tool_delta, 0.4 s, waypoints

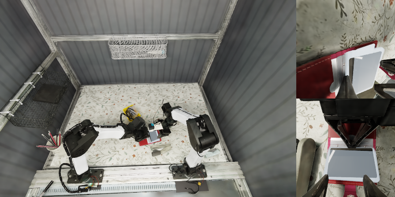R 56 844 373, -49 85 -18, -28 4 96, 54. L -11 871 365, 58 80 16, 77 -60 21, 0. Camera 886, -1 78 63, 100 1 0

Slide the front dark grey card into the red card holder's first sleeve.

R500507492496495500501 L500500500
